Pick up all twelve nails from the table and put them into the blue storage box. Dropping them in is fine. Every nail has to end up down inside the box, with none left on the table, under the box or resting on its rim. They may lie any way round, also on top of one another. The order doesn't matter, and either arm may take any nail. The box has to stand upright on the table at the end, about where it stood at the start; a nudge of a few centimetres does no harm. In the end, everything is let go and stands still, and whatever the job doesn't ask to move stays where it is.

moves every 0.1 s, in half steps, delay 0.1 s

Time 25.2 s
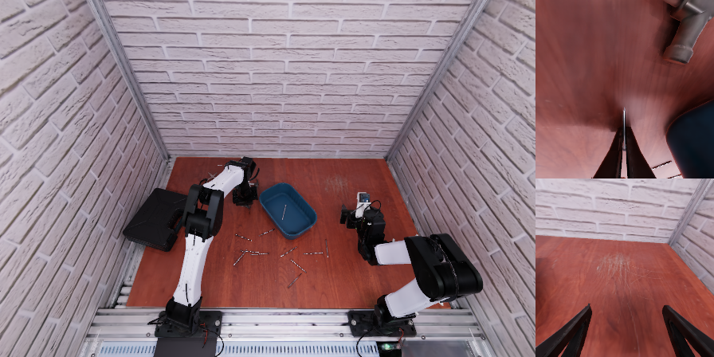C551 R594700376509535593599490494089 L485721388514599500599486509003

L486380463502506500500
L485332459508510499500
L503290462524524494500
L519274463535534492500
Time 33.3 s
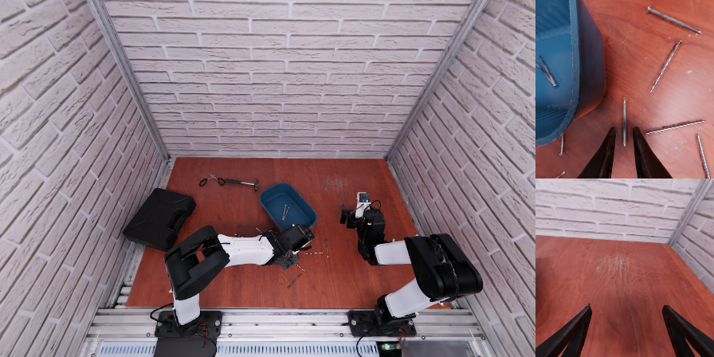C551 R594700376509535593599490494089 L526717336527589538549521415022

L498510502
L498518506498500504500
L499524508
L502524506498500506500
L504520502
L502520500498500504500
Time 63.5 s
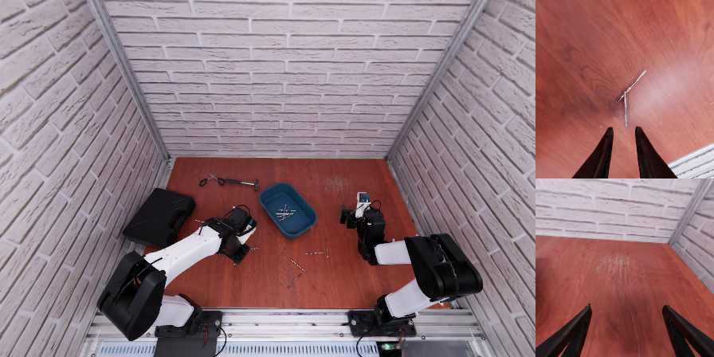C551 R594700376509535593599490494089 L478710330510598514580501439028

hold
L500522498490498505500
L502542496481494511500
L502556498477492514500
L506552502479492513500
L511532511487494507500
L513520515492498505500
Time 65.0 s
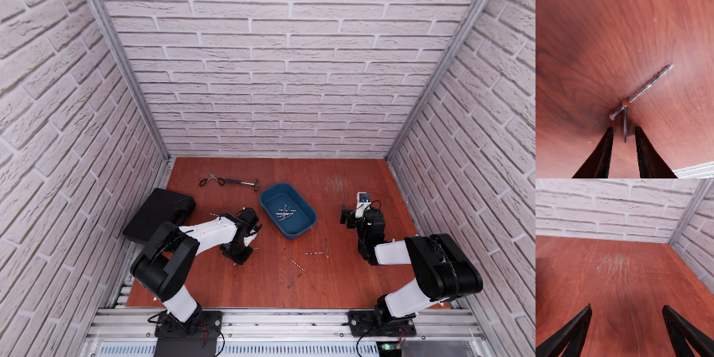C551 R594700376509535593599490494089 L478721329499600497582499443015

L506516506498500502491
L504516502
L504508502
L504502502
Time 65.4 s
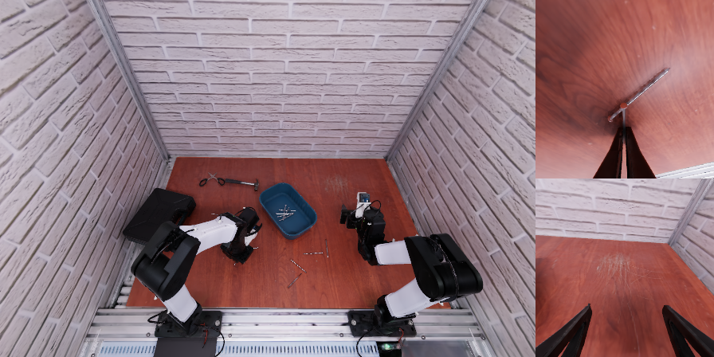C551 R594700376509535593599490494089 L478721330499600498582499443003

L504494502
L506488504
L506474506
L508462507
L513436511500504498500
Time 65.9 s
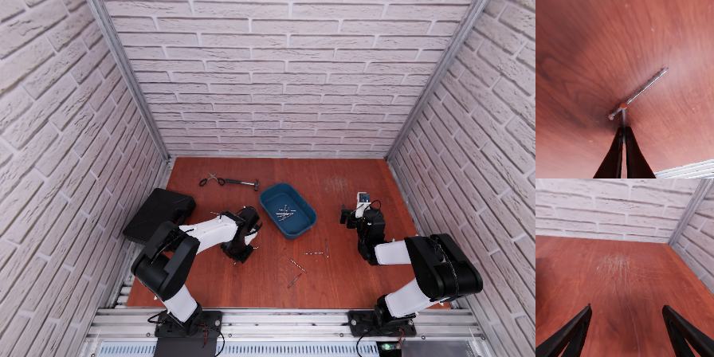C551 R594700376509535593599490494089 L478719330499600497582499443003

L519412517502508496500
L542388537509518493500
L559374550513526491500
L583384570517536489500
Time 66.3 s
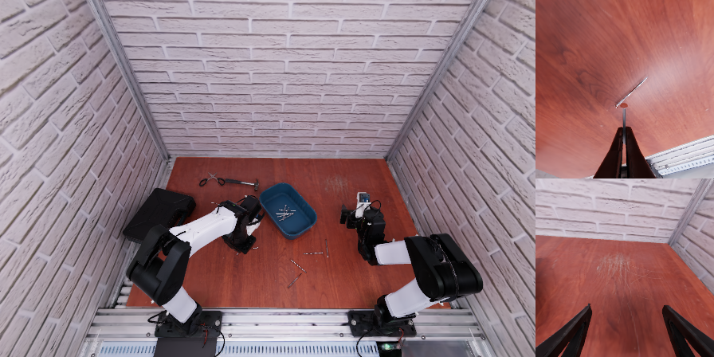C551 R594700376509535593599490494089 L484703337503600504580500440003

L599398581519542487500
L610434594517542491500
L619460602517540493500
L627486609516538495500
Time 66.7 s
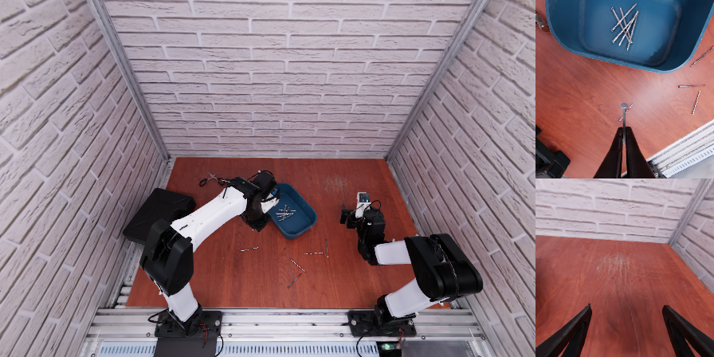C551 R594700376509535593599490494089 L501688354513598516569503427003

L632500615520538495500
L619528604520536495500
L604548593520532495500
L572558565516526497500
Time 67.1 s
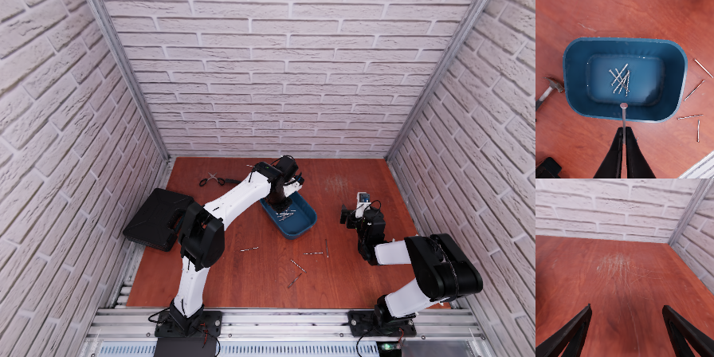C551 R594700376509535593599490494089 L519690370518596521557507418003

L555554548516522495500
L538530531514516495500
L529516520512512497500
L523512514508508499500
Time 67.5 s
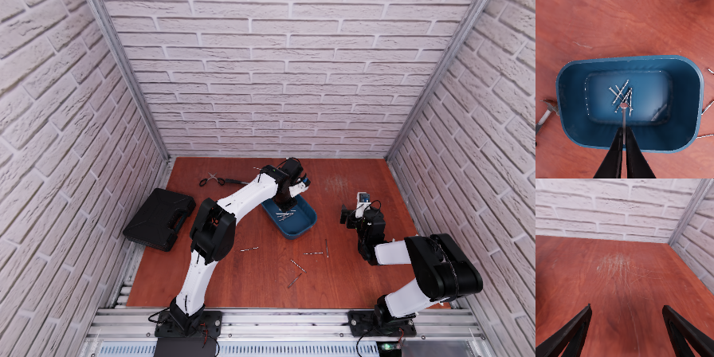C551 R594700376509535593599490494089 L524695375521594525552511415003

L519514509504508498500
L516514507504506500500
L514516507502506500500
L512516505
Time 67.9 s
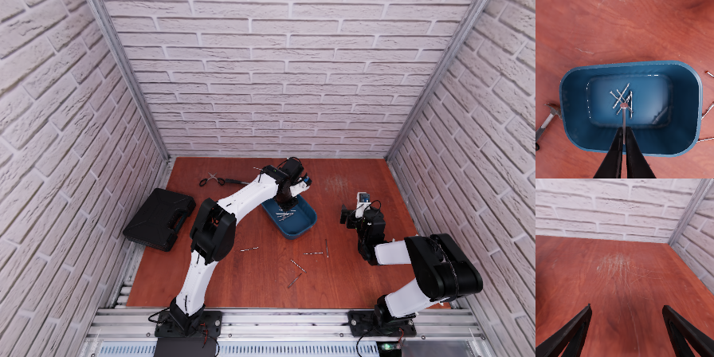C551 R594700376509535593599490494089 L525695376523594526550512414003

L508514503
L506506502
L504496504
L502494502
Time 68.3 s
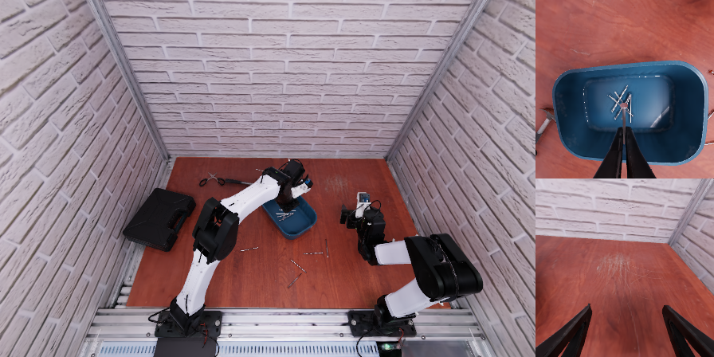C551 R594700376509535593599490494089 L526698376522594525549512414003

L502494502
L502494502
L502494502
L502494502
L500496502
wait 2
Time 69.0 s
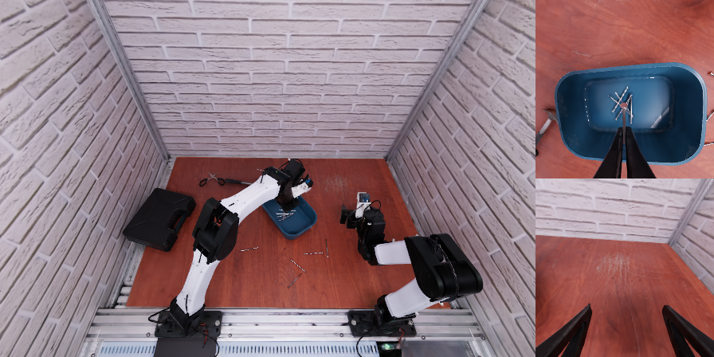C551 R594700376509535593599490494089 L526697376522594526549512414003

hold
L498486498500502500525
L496472498500502502525
L479454483500506502514
L462442465498510504500
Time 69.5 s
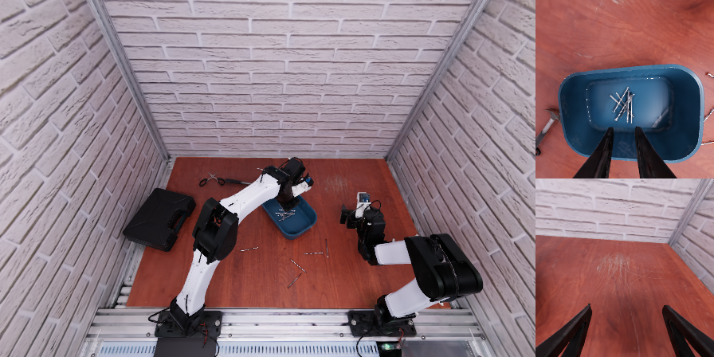C551 R594700376509535593599490494089 L527694377523593527548513413027

L425458429495514508500
L397460401495518508500
L376486383496522506500
L377506391498522502500
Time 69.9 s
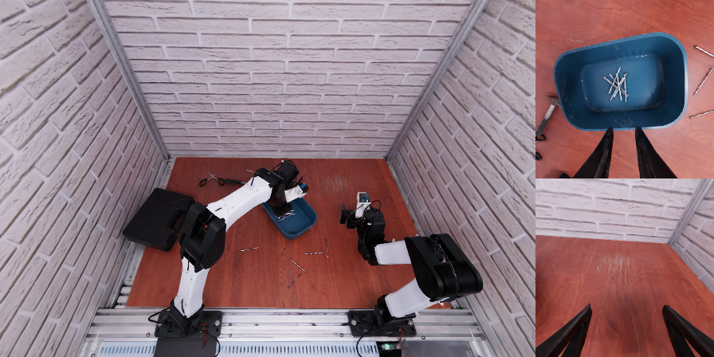C551 R594700376509535593599490494089 L513691362519596521541512409027

L387538398500524500500
L396558403500526498500
L415566418500526496500
L429566431502524494500
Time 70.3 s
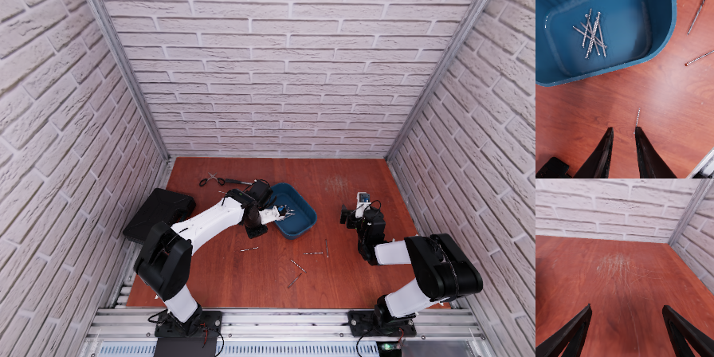C551 R594700376509535593599490494089 L493701344517597515531510405027

L457550457505520492500
L474540470505518492500
L493516489505512492500
L500504496505508492500
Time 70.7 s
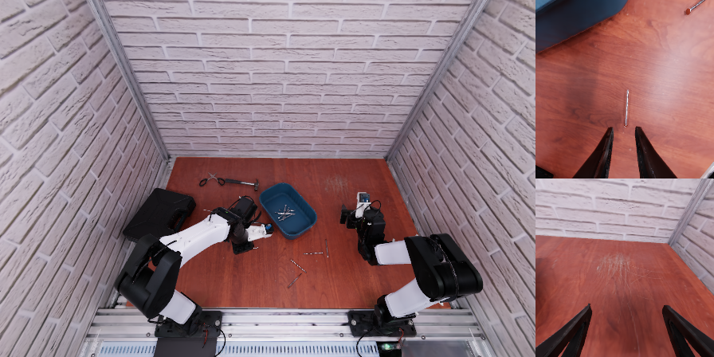C551 R594700376509535593599490494089 L486709338518597514523510403027

L502496496502504494500
L499496492500502494500
L497498488
L497498488
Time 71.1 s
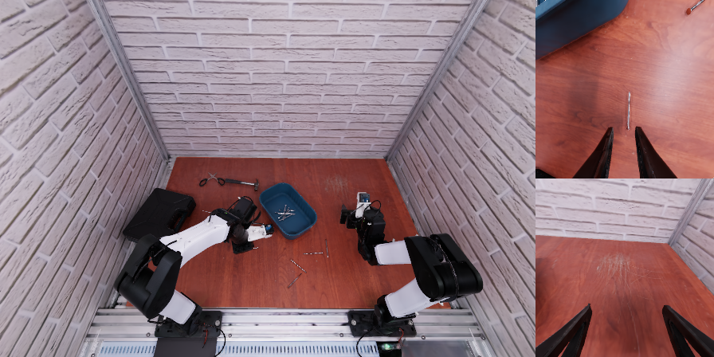C551 R594700376509535593599490494089 L487709339520597516522511403027

L497498490
L497500492
L498502494
L498502496
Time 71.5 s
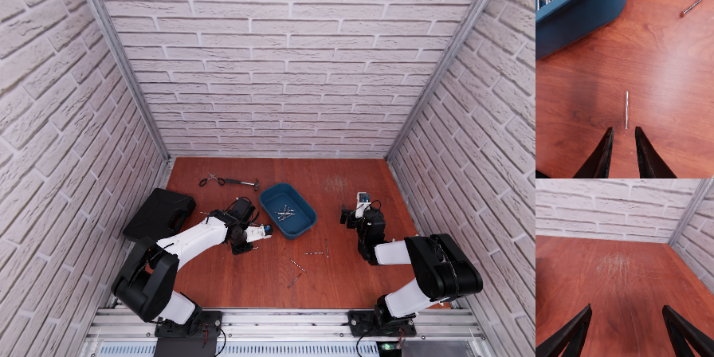C551 R594700376509535593599490494089 L486709338522596515522510403027

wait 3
L498522502494500506500
L496544504487502509500
L498558504483502513500
L500560506483502513500
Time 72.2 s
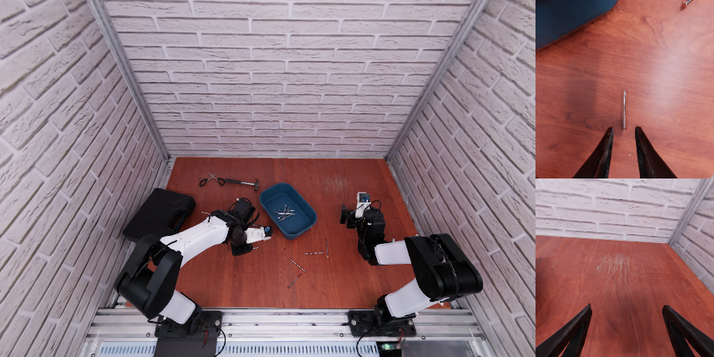C551 R594700376509535593599490494089 L485714337518598509521505402027

L505538512489502509500
L509524519494500506500
L511518519
L507518515496500504500
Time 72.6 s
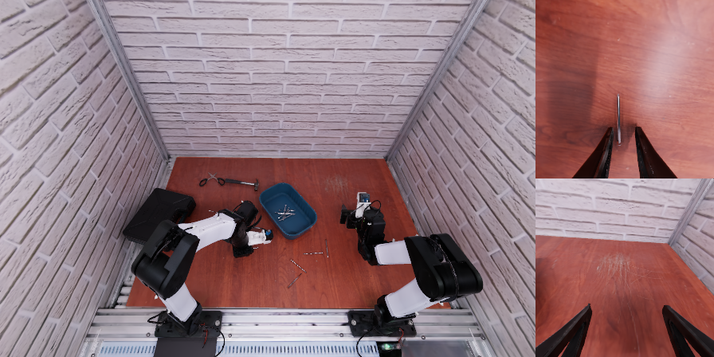C551 R594700376509535593599490494089 L485720337514599503520500402027

L505518510496500504500
L505518510496500506500
L503518508496500506500
L502520504494500506500
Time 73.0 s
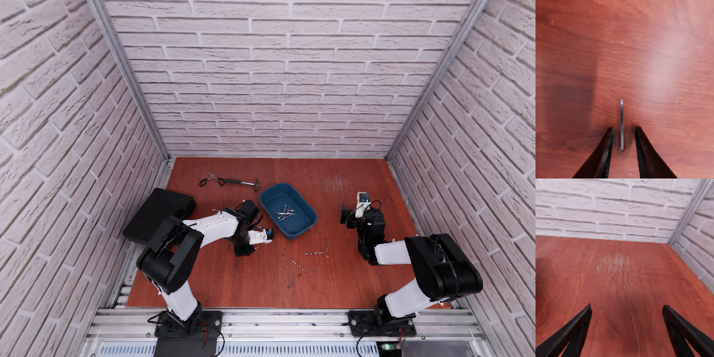C551 R594700376509535593599490494089 L486721338514599502520499402027

L500520502494500506478
L498518500496500506478
L496518494494502506490
L495516490494502506500
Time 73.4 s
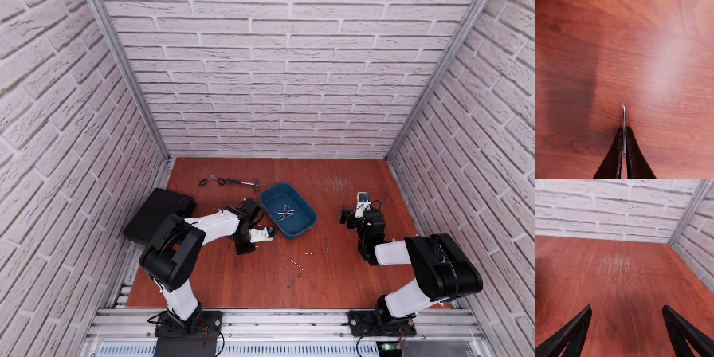C551 R594700376509535593599490494089 L487721340514599503521500402003

L491502487492502505500
L487488487494500506500
L485456487494502506500
L483424489494500504500
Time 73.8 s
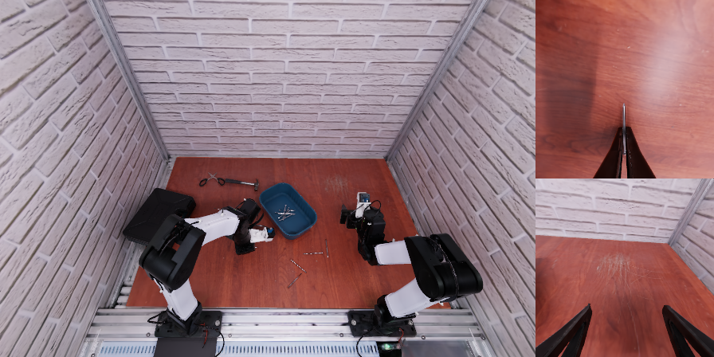C551 R594700376509535593599490494089 L485719338512599499520497402002

L501376510502498500500
L518344529506496498500
L552348554510492497500
L572366565512486495500
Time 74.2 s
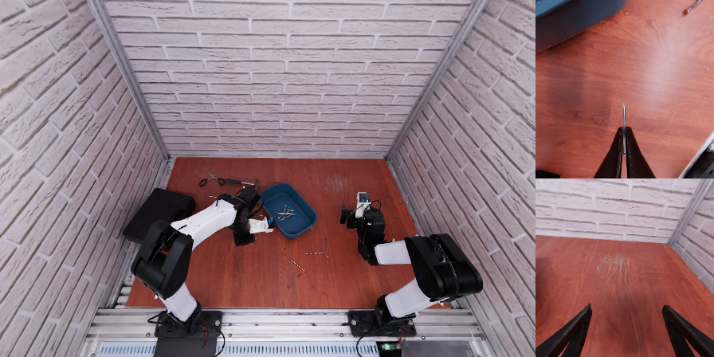C551 R594700376509535593599490494089 L491696347517598507521504402002

L597410575512480495500
L606448585512474495500
L616488598512474497500
L621506608514474497500
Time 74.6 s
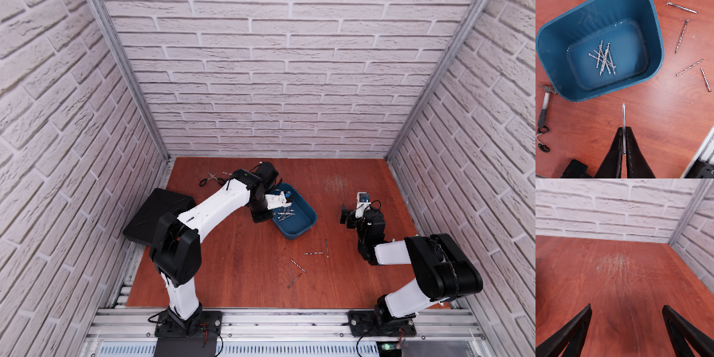C551 R594700376509535593599490494089 L511687362522596516529509405002

L607536602514478495500
L592556588514480495500
L556560560512482497500
L539550547514484495500
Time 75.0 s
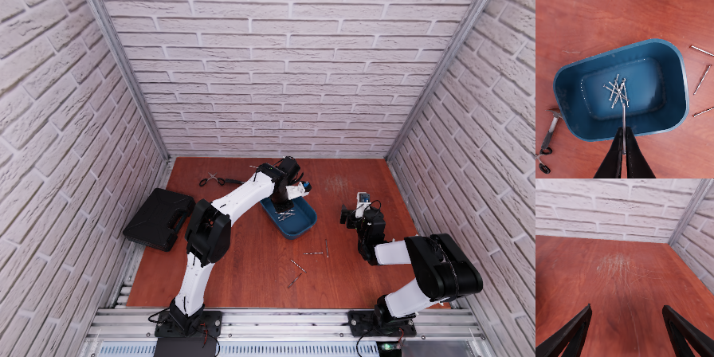C551 R594700376509535593599490494089 L523696372521596519534511407002

L526520534514488495500
L518506525512492495500
L513500519508494497500
L509504513506494498500
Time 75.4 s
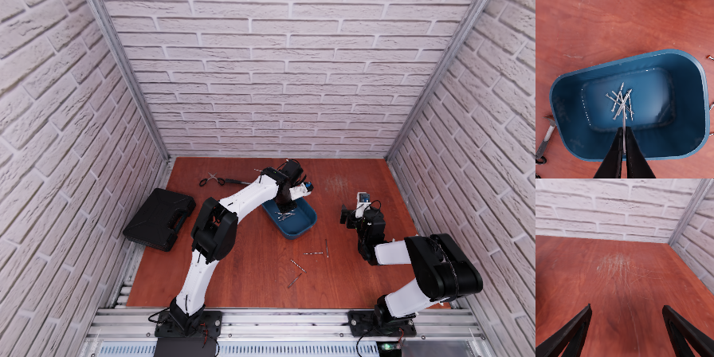C551 R594700376509535593599490494089 L525698375523594523537513408002

L507504511506494500500
L505504508506496500500
L506506506
L504506504
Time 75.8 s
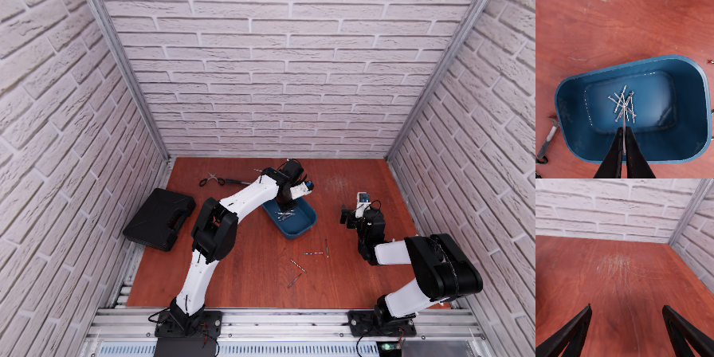C551 R594700376509535593599490494089 L526698376524594526539515409002

L502506502
L500504500
hold
hold
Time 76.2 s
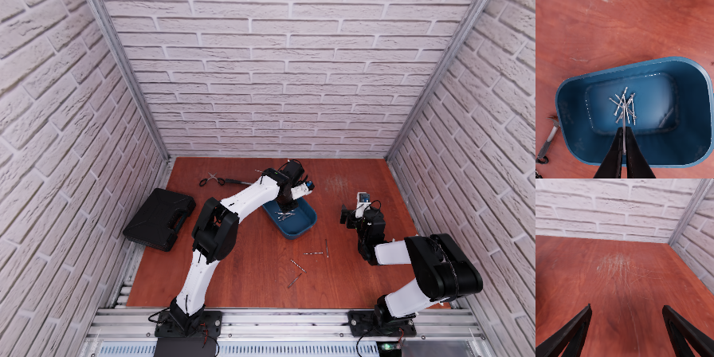C551 R594700376509535593599490494089 L526699376523594527539516409002

hold
R489494487493494489488 L494488500498496502526
R478488476485490479488 L488472501498494502526
R455484455473478460480 L463454510498486502514
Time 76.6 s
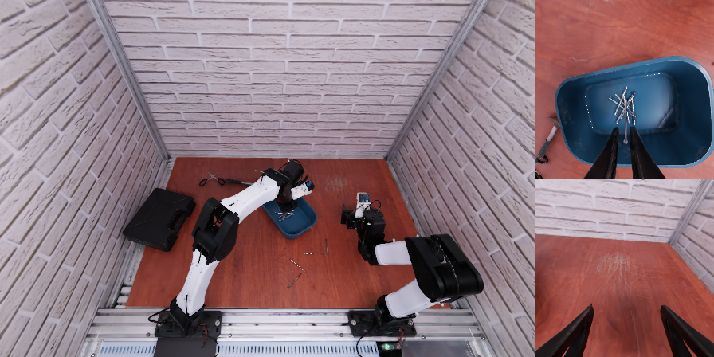C551 R593699375508537593599488497078 L526699376522594526540516410028

R442486438463472447487 L439434518500482500500
R435502421452464433481 L394422527500474500500
R436520409443458424487 L355408538502466498500
R441538400437452420481 L327396544504460496500
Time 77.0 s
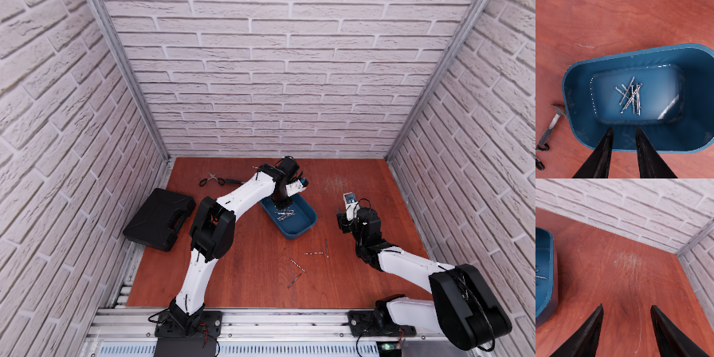C551 R577692365498549587589461524050 L511692382517595527552514416028

R445548394437448418487 L315402539506460498500
R447550392439444420481 L330426528502464498500
R449546390443438422487 L346446520500468500500
R451540394447434428493 L387462508500480500500
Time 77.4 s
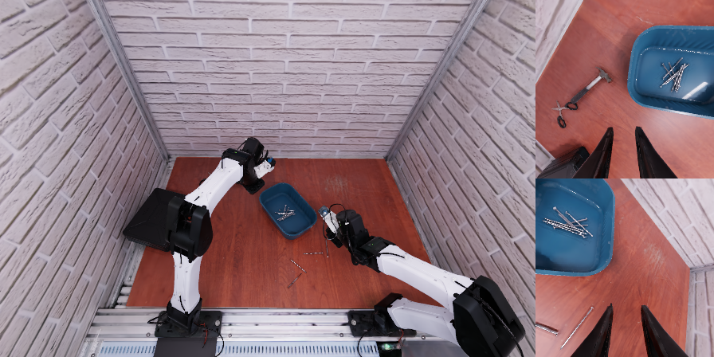C551 R564696352493569572563447557028 L486684389512594532568515429028

R451542394450430432500 L420466501502488500500
R451546394452424439500 L456466493
R447544394454418443500 L481462489
R443540396455414451500 L493462487
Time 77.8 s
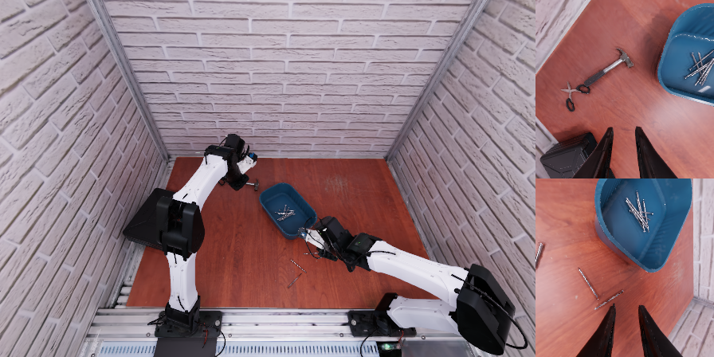C551 R553701338491584553520449584028 L476684391509595531574515434028

R437536395455410459500 L495464488
R435534395456408465500 L495464488
R435532395458404471500 L495464488
R441528400461410477500 L495468490
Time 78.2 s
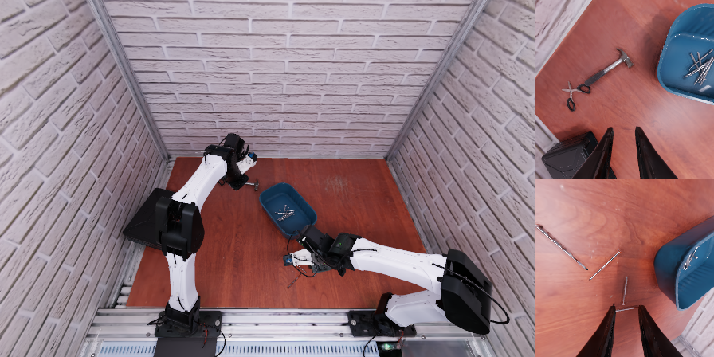C551 R540706325487594532472466590028 L475682390509594532573516433028

R446524406463414483500 L498480494
R461518423471432488500 L500496498
R474512438475446490500 L500506500
R493508455482466493500 L500506502
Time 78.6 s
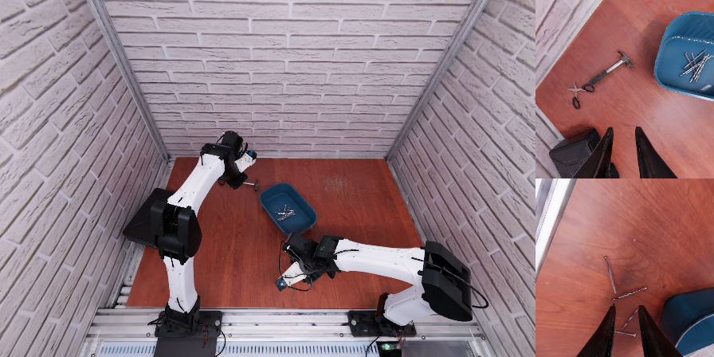C551 R531708315483597515440478577028 L475679389509594534572517433028

R502504470486480493500 L502506502
R508504476488488493500 L502506502
R509504479491492491500 L502506502
R511504481491492491500 L500506502
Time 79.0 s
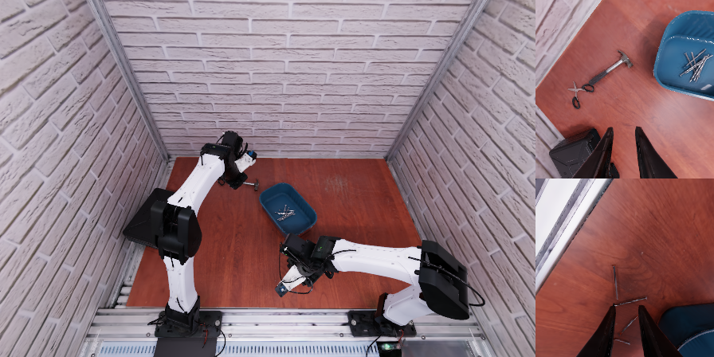C551 R529709314482598511436479574028 L475679389509594534572517433028

R511504483493494491500 L502504502
R509504485492496493500 L500506502
R507502488494498496500 L500504502
R504500494 L500504502
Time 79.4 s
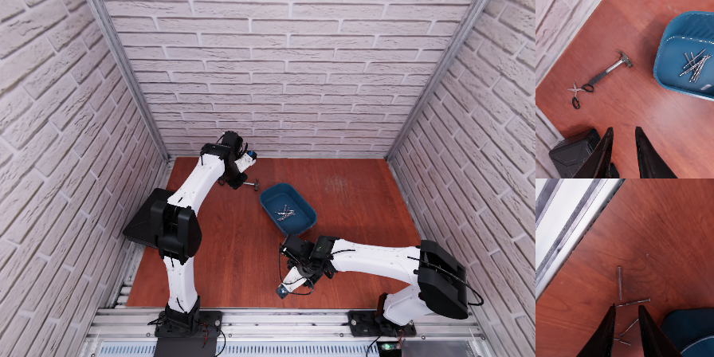C551 R530709312484598508433483573028 L475679389510594534572517433028

L500504502
L500504502
L500504502
L500504502
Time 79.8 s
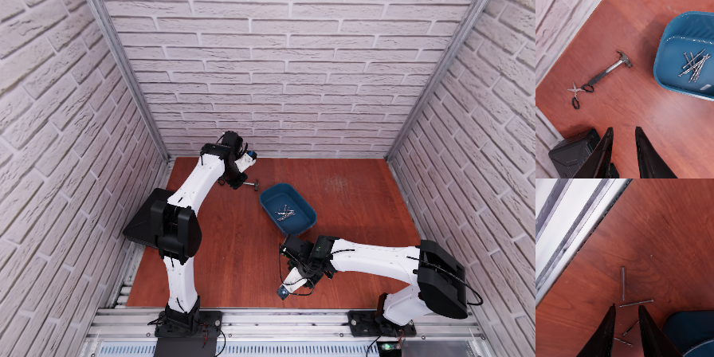C551 R531709311485599507433485573028 L475679389510594533572516433028

R500518504498502494500 L500504502
R500536504495502488500 L500504502
R500548506493502485500 L500504502
R502546506493502485500
R500534506497502490500
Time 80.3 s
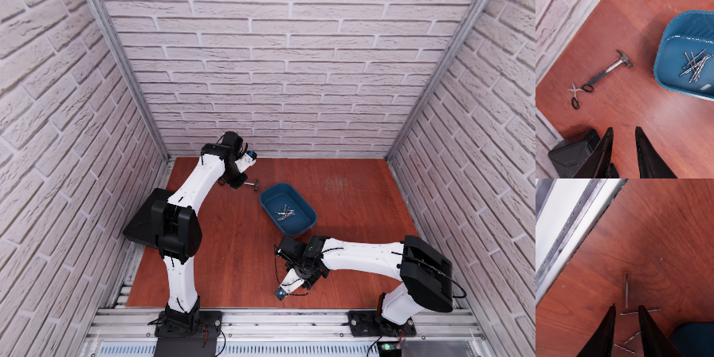C551 R531716311493600502432494573028 L475679389510594533572516433028

R495526508496502494500
R497524508498502494500
R499526508498504494500
R500524506498502494500
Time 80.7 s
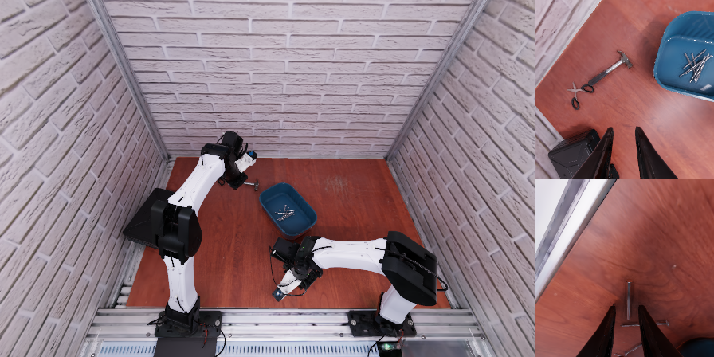C551 R531720311498600500432499573028 L475679389510594533572516433028

R500522506498502494500
R500514506
R504516504498504496500
R508516503
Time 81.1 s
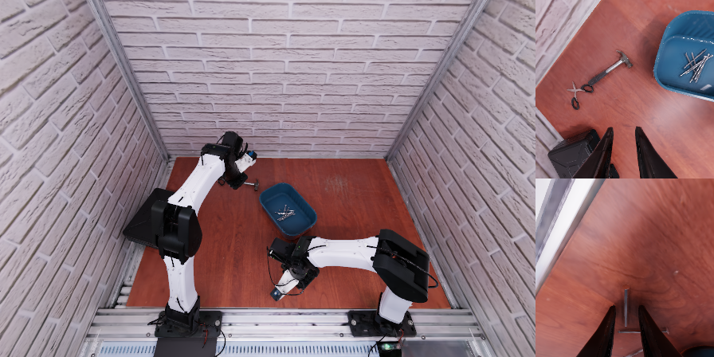C551 R530721311499600499432500573028 L475679389510594533572516433028

R508516503
R508516501
R508516501
R508516501
R508516501
R508516501
R510516499
R510516499
R510516499
R510516499
R510516499
R510516499
R510510499
R510506499
R510506499498502496477
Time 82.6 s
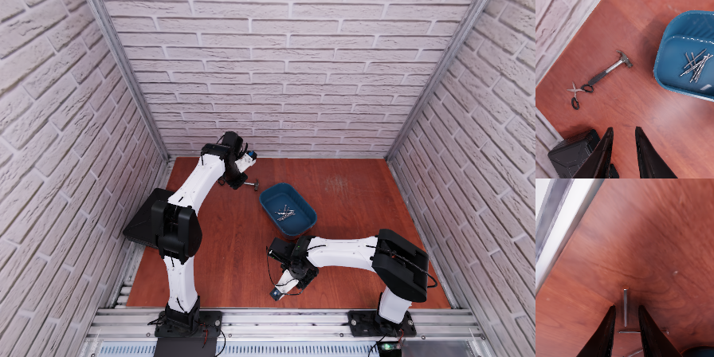C551 R530721311499600499432500573028 L475679389510594533572516433028

R508506501498502496477
R512508497498502496490
R514508497
R514492497
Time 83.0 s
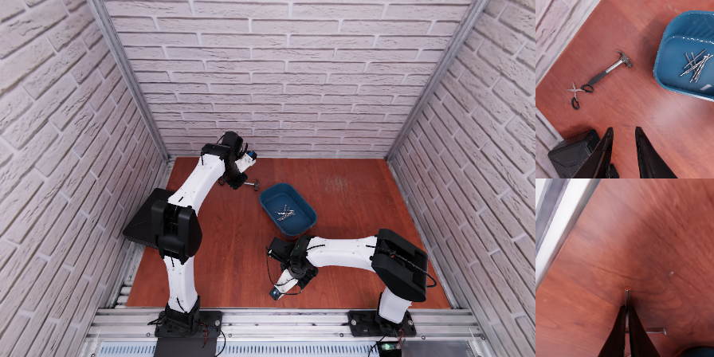C551 R529721312499600500432499573002 L475679389510594533572516433028

R514478497
R514446503498504496500
R511414509500508498500
R504372536506518502500
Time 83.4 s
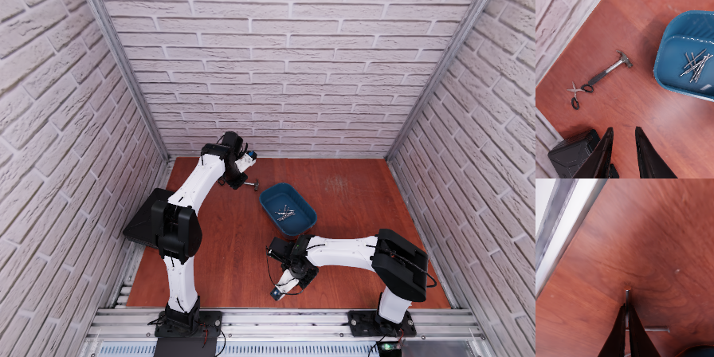C551 R530716313501600498433502574002 L475679389510594533572516433028

R504342554510526507500
R510344593512536507500
R520360618512542505500
R526404642508542503500
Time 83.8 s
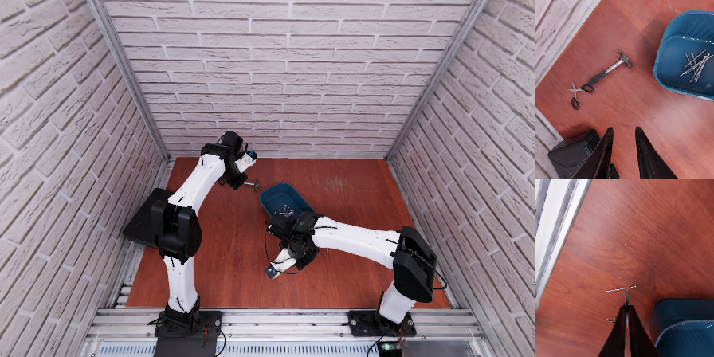C551 R526693330492599506448491585002 L475679389510594533572516433028

R526444654506538498500
R521492658502532496500
R515514659504528500500
R510530643506524502500
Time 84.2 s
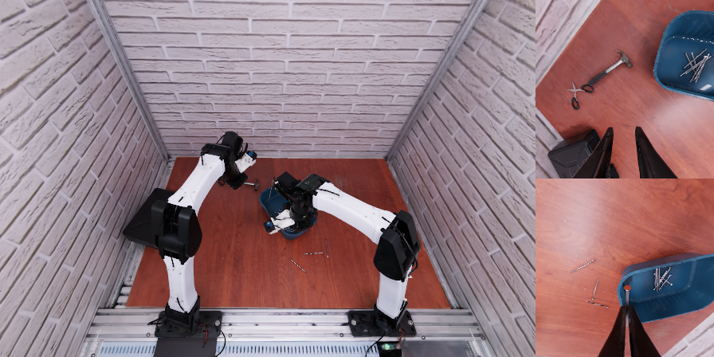C551 R528693358492599508467490594002 L475679389510594533572516433028

R505536629508522505500
R500534590508516507500
R494528564510512507500
R494508534508506507500
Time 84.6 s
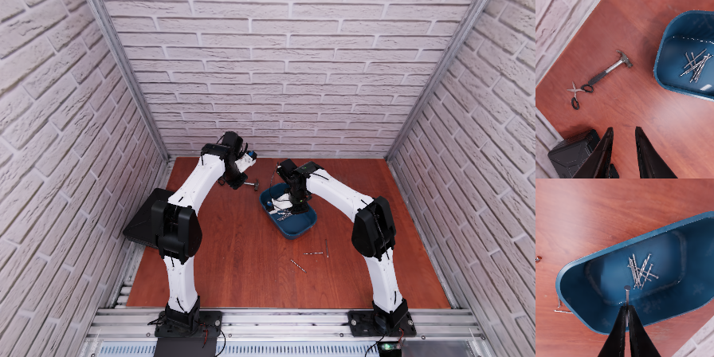C551 R530701371493599509475490596002 L475679389510594533572516433028

R493492522508504507500
R493486514506502504500
R495484512506502504500
R495484510506502504500
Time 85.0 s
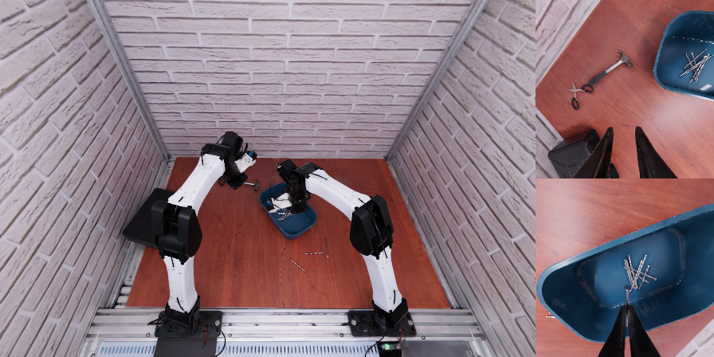C551 R529702372492599510476488596002 L475679389510594533572516433028

R495484510506502504500
R495486508504502504500
R498486506
R498488504
R500492502
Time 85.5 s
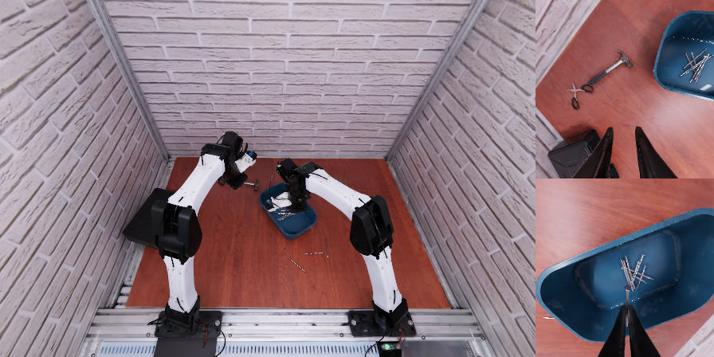C551 R528701373491599511476487596002 L475679389510594533572516433028

R502494502
R500494502
R500494500
R500494500
R500494500
R500494500
R500496500
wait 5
R500486498502502500525
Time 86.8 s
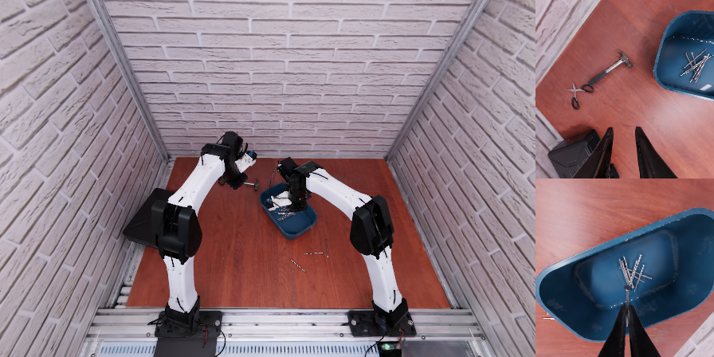C551 R528700373491599512477486596002 L475679389510594533572516433028

R500472498502502502525
R509452485504504504515
R518436469504506506500
R541444431503508508500
